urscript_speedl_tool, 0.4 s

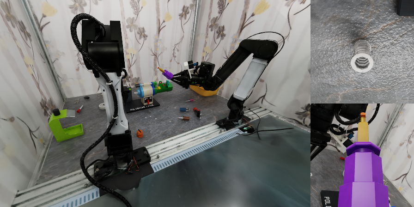R 102 218 701, -100 -8 -3, 0 -42 91, 16. L -184 326 575, 1 100 -1, 90 0 44, 40. Camera 430, 0 48 88, 100 0 0

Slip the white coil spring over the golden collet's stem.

speedl(in_tool([-0.011, 0.012, -0.017, 0.01, -0.03, -0.24]), a=5) # right
rq_move(255) # right
speedl(in_tool([0.000, 0.000, 0.000, 0.00, 0.00, 0.00]), a=5) # left
rq_move(150) # left
